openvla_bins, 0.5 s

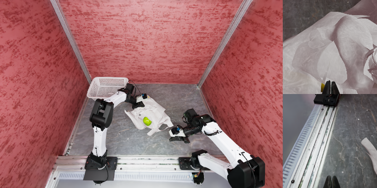R 184 279 693, -76 55 34, -23 -72 65, 0. L 14 97 930, 74 43 52, 2 76 -65, 0. Camera 883, 1 -64 -77

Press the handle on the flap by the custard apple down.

97 97 143 126 125 124 0 128 128 128 128 128 128 0
